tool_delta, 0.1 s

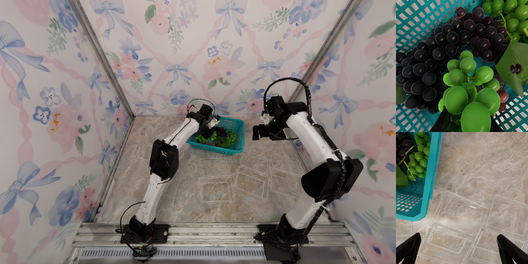R 339 589 437, 1 98 21, 100 -1 -1, 93. L 63 699 551, 31 89 34, 64 6 -76, 30. Camera 797, 0 78 63, 100 0 0

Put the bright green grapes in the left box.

R500500500 L535496450504514502471
